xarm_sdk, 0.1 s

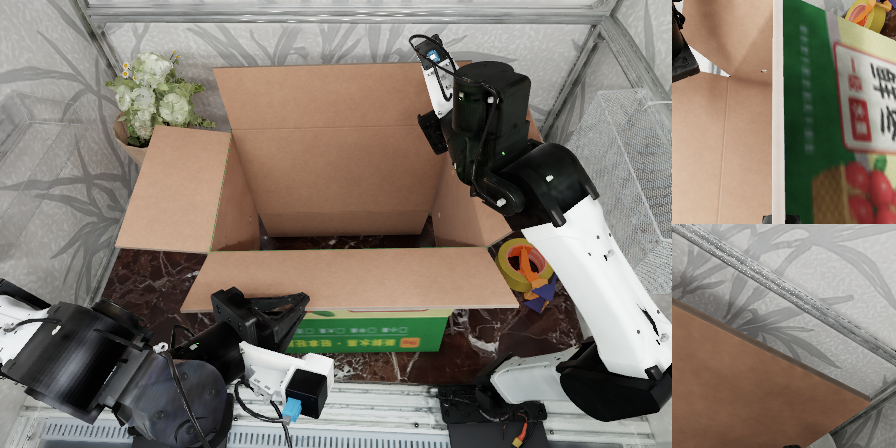R 343 -190 491, 97 -4 -23, 8 -86 50, 0. L 43 31 436, 62 -71 -34, -46 2 -89, 5. Camera -143 -19 878, 56 1 -83, -3 -100 -3
right.set_servo_cartesian([342.8, -190.3, 490.8, 114.3, -56.6, 66.9])
right.set_gripper_position(0)
left.set_servo_cartesian([43.1, 31.2, 435.5, -110.7, -18.4, -132.2])
left.set_gripper_position(45)

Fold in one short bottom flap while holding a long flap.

right.set_servo_cartesian([342.9, -190.3, 491.0, 114.3, -56.5, 66.9])
left.set_servo_cartesian([42.7, 33.2, 433.5, -110.8, -17.5, -132.4])
left.set_gripper_position(0)
